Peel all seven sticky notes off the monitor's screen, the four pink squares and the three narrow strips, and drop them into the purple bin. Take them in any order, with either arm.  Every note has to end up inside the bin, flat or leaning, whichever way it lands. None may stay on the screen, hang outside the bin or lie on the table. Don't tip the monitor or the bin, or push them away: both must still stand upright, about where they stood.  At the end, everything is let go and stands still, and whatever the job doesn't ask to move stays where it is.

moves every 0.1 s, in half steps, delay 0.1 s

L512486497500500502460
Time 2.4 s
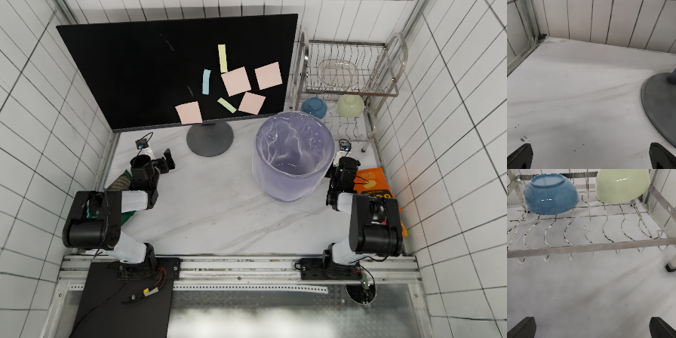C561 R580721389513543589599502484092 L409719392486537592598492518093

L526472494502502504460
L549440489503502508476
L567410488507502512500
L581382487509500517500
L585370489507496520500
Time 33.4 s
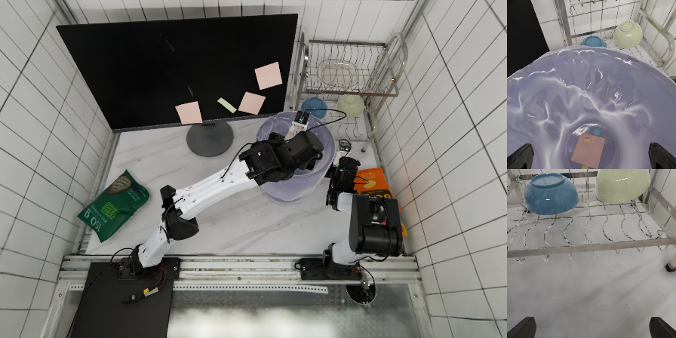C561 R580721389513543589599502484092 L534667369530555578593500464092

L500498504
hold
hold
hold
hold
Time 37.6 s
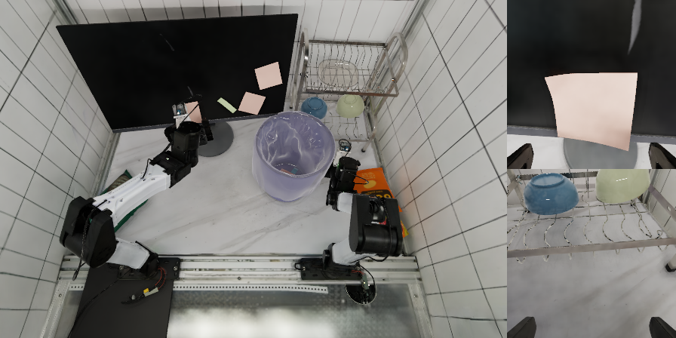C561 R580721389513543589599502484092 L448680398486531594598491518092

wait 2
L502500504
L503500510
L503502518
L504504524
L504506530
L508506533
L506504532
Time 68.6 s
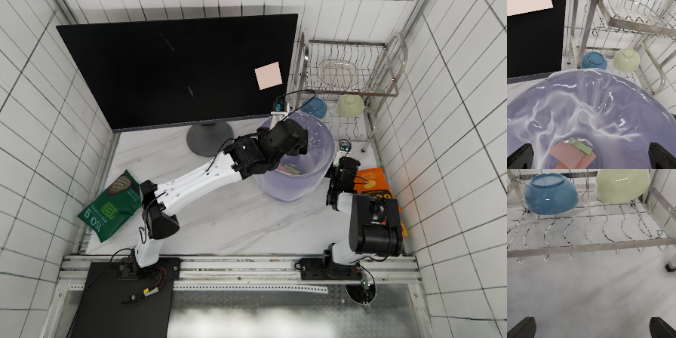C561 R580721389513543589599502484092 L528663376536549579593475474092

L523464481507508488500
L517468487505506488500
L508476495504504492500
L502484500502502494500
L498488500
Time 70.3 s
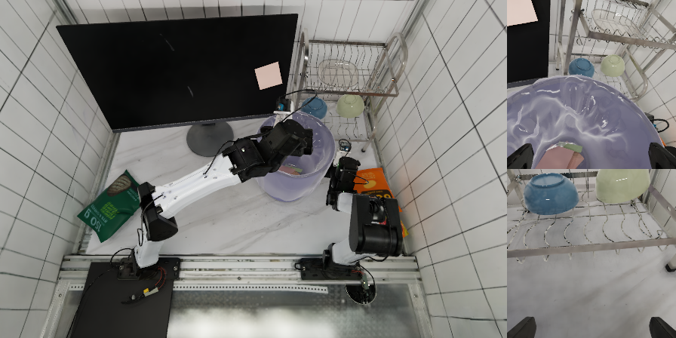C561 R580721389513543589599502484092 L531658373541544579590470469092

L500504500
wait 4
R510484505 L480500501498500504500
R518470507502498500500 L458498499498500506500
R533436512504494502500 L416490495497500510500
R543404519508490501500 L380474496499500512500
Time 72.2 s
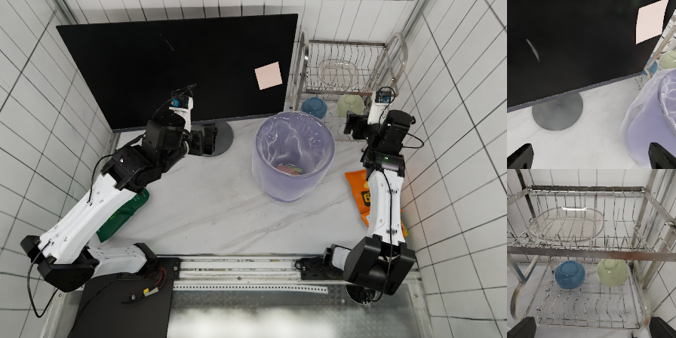C561 R581658394498532595600500503092 L457650369526546585596489476092

R367460480479492491500 L375502476507508518500
R371470480481498487500 L395504479507510518500
R375488486485504485500 L437508486503514514500
R380498494487506483500 L465512490501516512500
R383502505491508483500 L494510496500516506500
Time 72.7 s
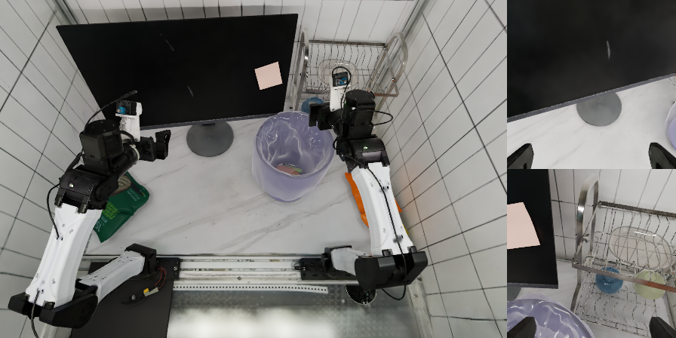C561 R548648392487538592598492517092 L431649365518543588598498481092

R385496513495510482500 L508508499500514504500
R387494537497508482500 L512506501500512502500
R392496555499506482500 L508504503500508502500
R417510575497506484500 L506502502
R437524582497506486500 L504500502
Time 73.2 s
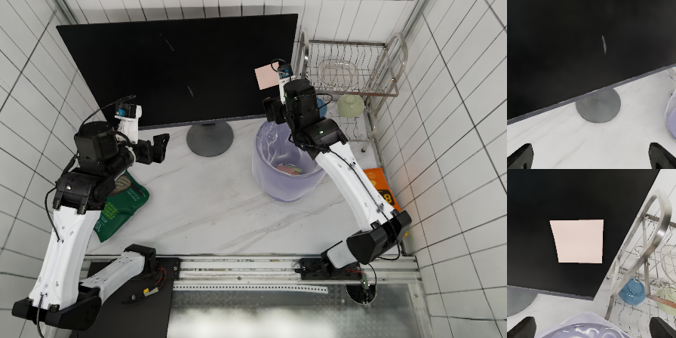C561 R522647398488540591596482521092 L432650365523544587597500475092

R463528576497504490500 L504500502
R478526567499502492500
R491516548
R494504534
R499494522
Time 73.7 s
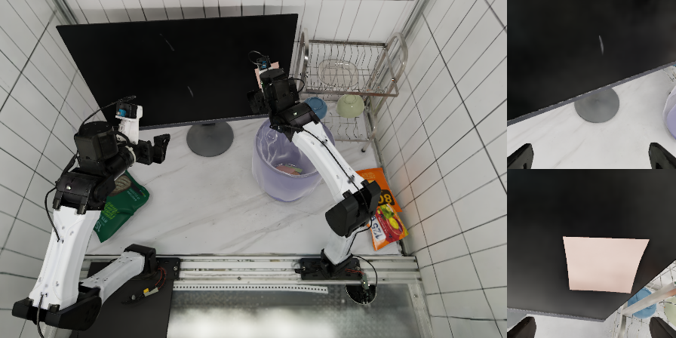C561 R514654411491544589595477521092 L433650365524544587596500473092

R497488514
R497488510
R497490510
R497492510
R497492510
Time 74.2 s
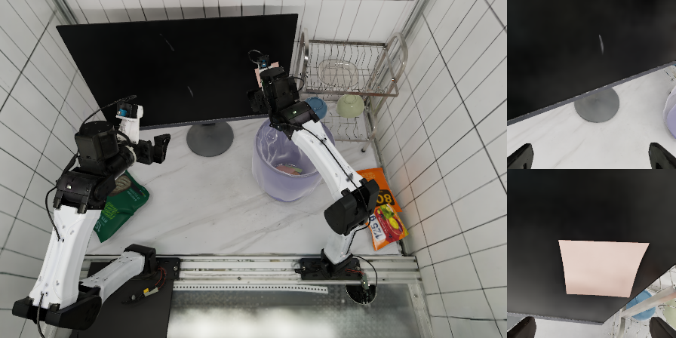C561 R514654413491543590595476521092 L433650365524544586596500473092

R497494508
R498498506
hold
hold
hold
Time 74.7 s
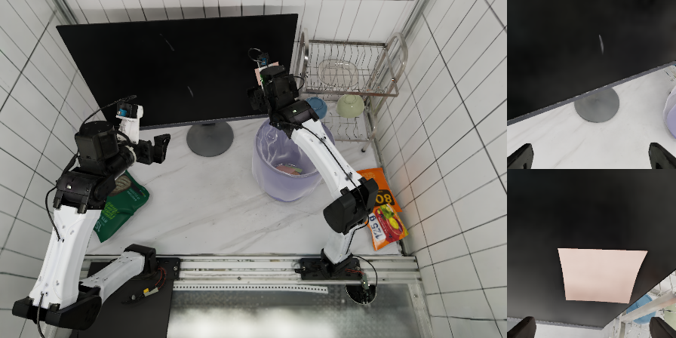C561 R514653414491542590595477521092 L433650365524544586596500473092

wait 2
R502502504
R501504508500502502500
R505504516
R505506518500502504500
R505506520
R501508518500502506500
R497506518
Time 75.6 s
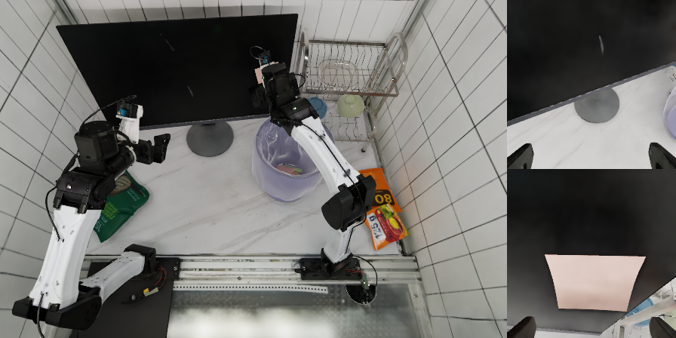C561 R515654417492542590595477520092 L433650365524544587596500473092

R495508518
R495508520
R497508520
R497508520
R497508518
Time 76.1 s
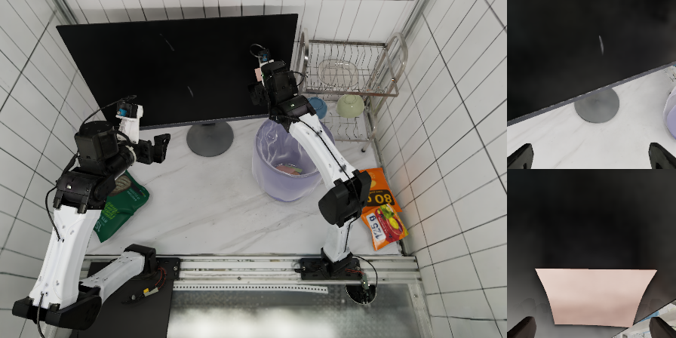C561 R515656421491542590596478519092 L433650365524544587596500473092

R497506516
R499506514
R499504510
R502502506
hold
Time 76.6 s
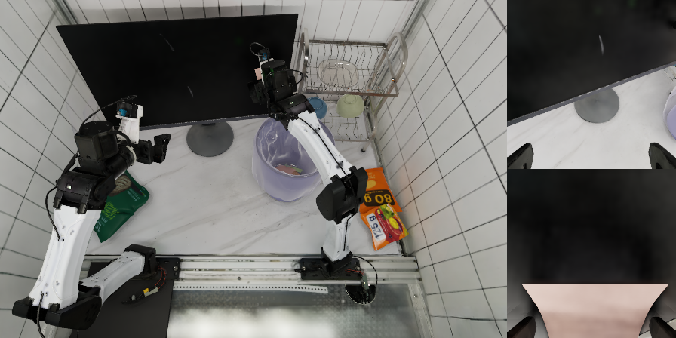C561 R514657424491542590596478520092 L433650365524544587596500473092

hold
hold
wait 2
R500502504498498502500
R500502504498498502495
R500502502500500502495
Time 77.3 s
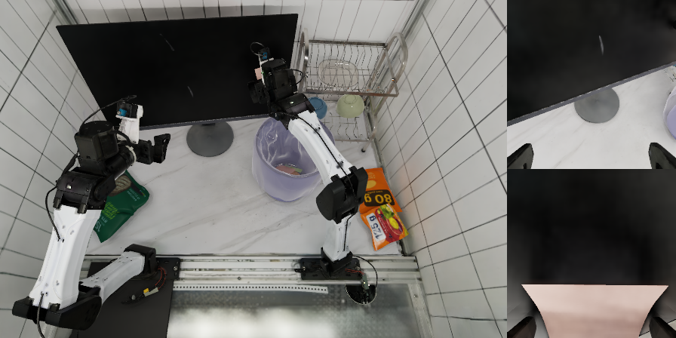C561 R514657424490543590596479520092 L433650365524544587596500473092

R500502502500500502490
R500504502500500500490
R500504502500500500490
R500504502500500500490
R500504502500500500490
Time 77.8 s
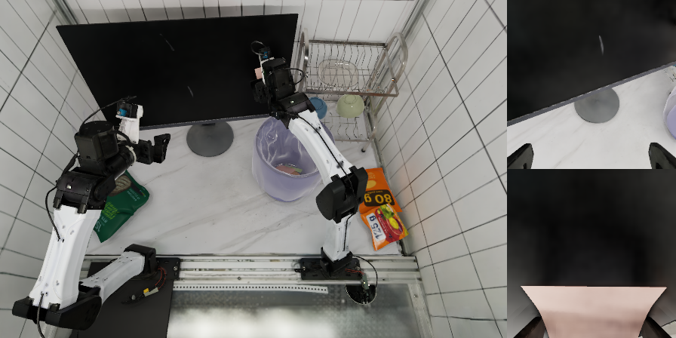C561 R514657424490543590596480520077 L433650365524544587596500473092

R500504502500500500492
R500504502500500500493
R500504502500500500495
R500504502500500500505
hold
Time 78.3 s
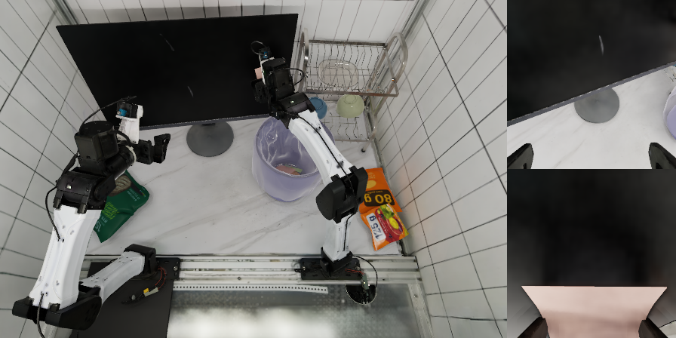C561 R514657424490543590596480520074 L433650365524544587596500473092

R500504502
hold
R500504502
R500504502
R500504502
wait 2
R500500494
R501496486500502500500
R504490464
R508482444
R520478407494504500500
R526468375492504501500
R542468342488502505500
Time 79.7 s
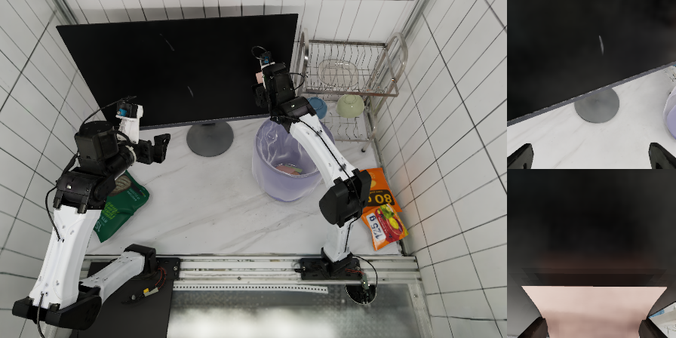C561 R515659419490545589596480520074 L433650365524544587596500473092

R559482325486504507500
R575512326480504505500
R579540333476504502500
R571556354476504500500
R561564368474502500500
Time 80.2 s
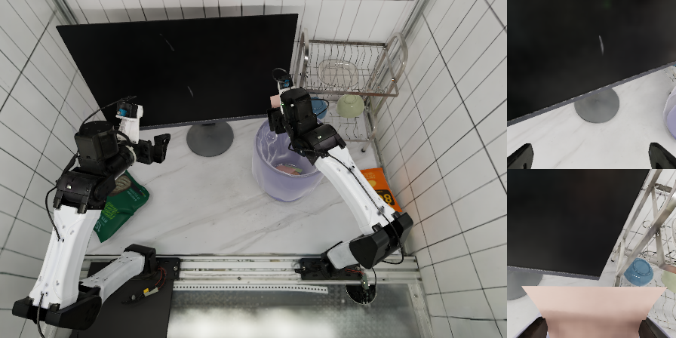C561 R528657387490551585597487519074 L433650365524544587596500473092

R543554396478500499500
R531544416482500499500
R518532443486498497519
R511524459488498497519
R508518470490498497513
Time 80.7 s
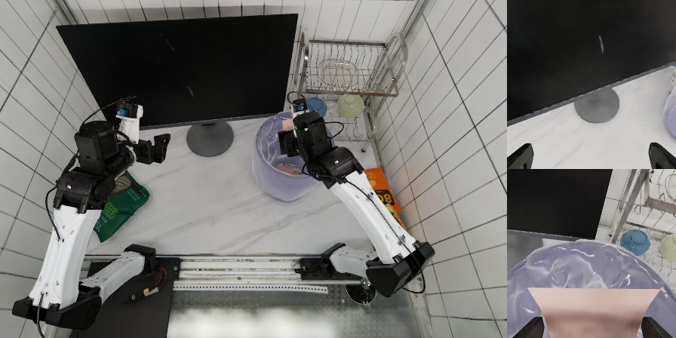C561 R533663376490556582598490519091 L433650365524544587596500473092

R506516472492498496500
R506514472492498496500
R508514472492498496500
R508510476494498496500
R507506484
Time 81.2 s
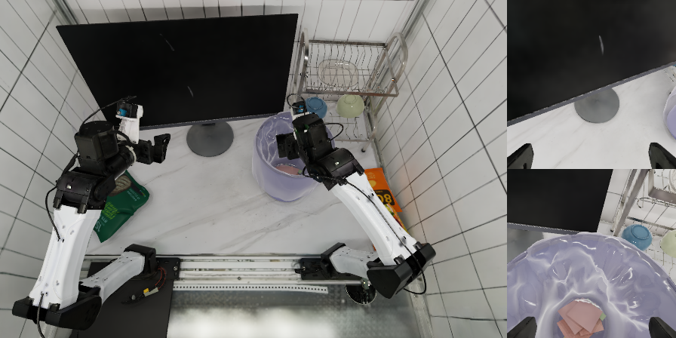C561 R534664374490558581598490519091 L433650365524544587596500473092

R503502492
hold
hold
hold
hold
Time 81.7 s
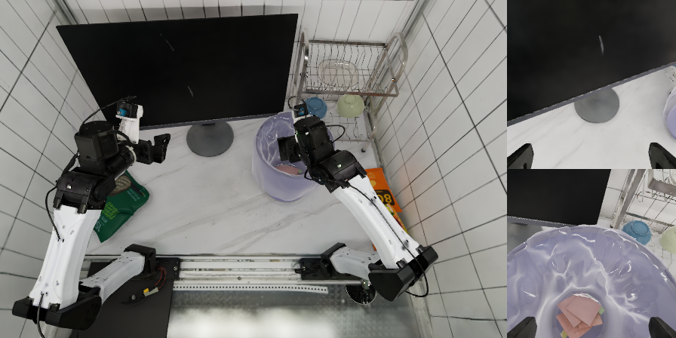C561 R534665372490560580597489520091 L433650365524544587596500473092

R514490495502502502500
R531480490506502504500
R560462478510506507500
R582446467513508511500
R599432458515508511500
R605428451517506511500
R591436454515504509500
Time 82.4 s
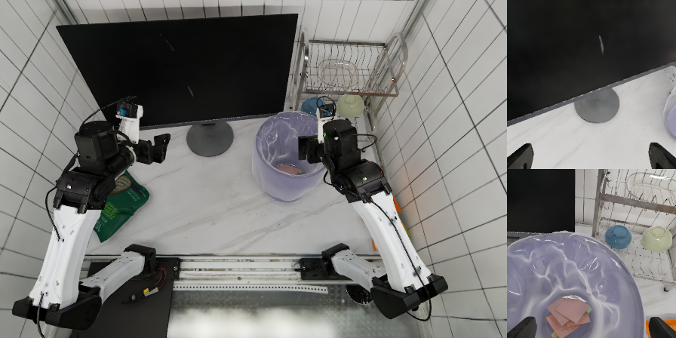C561 R552655366494552585599496509092 L433650365524544587596500473092

R573436457515500509500
R542448469512494507500
R521460479508490504500
R501478490504488502500
R492484496504488500500
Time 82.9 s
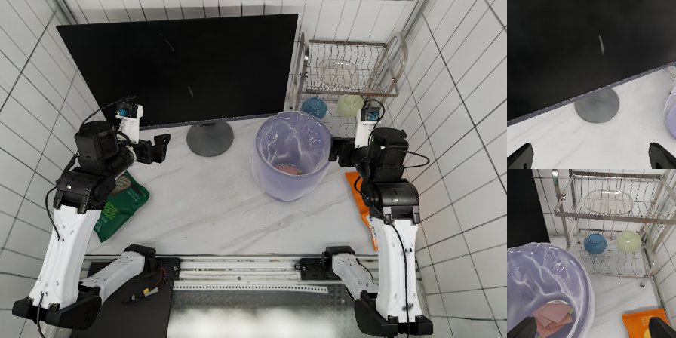C561 R566647360497546589600500503092 L433650365524544587596500473092

R490488497504490500500
R494486500504494498500
R496486500504496498500
R498486500
R498486500
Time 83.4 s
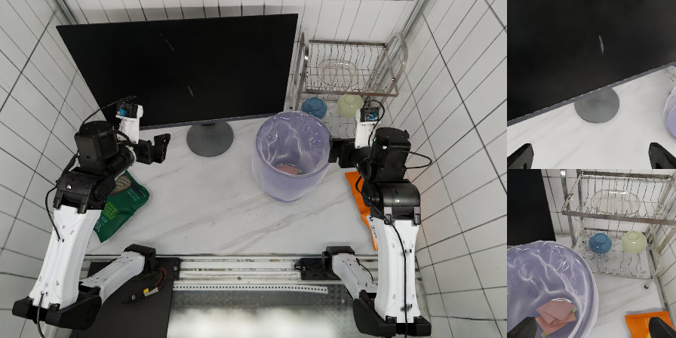C561 R564647360494546589600500506092 L433650365524544587596500473092

R498488500
R500492500
hold
hold
hold
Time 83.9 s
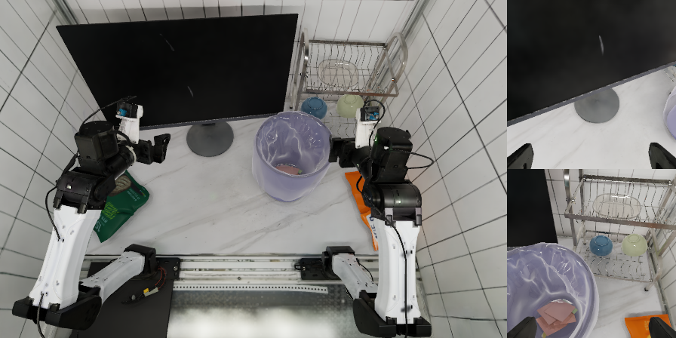C561 R564646359493545589600500508092 L433650365524544587596500473092

hold
hold
hold
hold
hold
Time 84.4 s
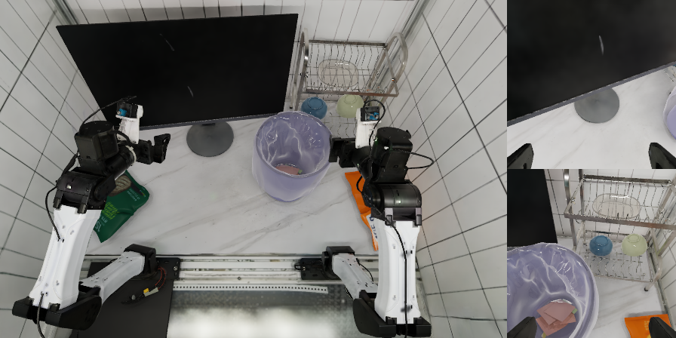C561 R564646359493545589600500508092 L433650365524544587596500473092

hold
hold
hold
hold
hold
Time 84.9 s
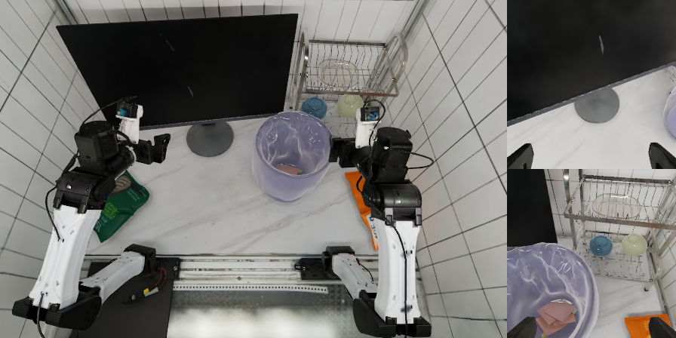C561 R564646359493545589600500508092 L433650365524544587596500473092

done
